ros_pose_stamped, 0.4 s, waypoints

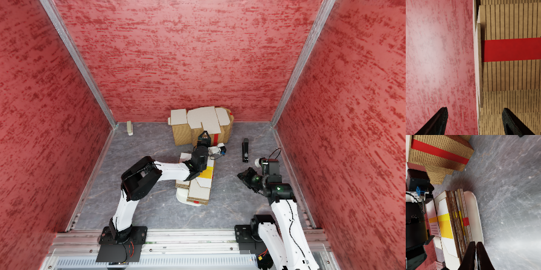R 205 -229 170, 58 44 -69, -32 -65 -69, 0. L 426 -69 191, 99 -13 -3, -2 5 -100, 60. Camera -156 -41 891, 65 -2 -76, -2 -100 1
right_pose: {position: {x: 0.2054, y: -0.2293, z: 0.1704}, orientation: {x: -0.878, y: 0.267, z: -0.230, w: 0.323}}
right_gripper: {position: 0.0000}
left_pose: {position: {x: 0.4264, y: -0.0694, z: 0.1909}, orientation: {x: -0.462, y: 0.549, z: -0.512, w: 0.472}}
left_gripper: {position: 0.0599}

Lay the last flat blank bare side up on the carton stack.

right_pose: {position: {x: 0.2077, y: -0.2290, z: 0.1754}, orientation: {x: -0.877, y: 0.263, z: -0.238, w: 0.325}}
left_pose: {position: {x: 0.4460, y: -0.0646, z: 0.1877}, orientation: {x: -0.476, y: 0.532, z: -0.512, w: 0.477}}
left_gripper: {position: 0.0258}
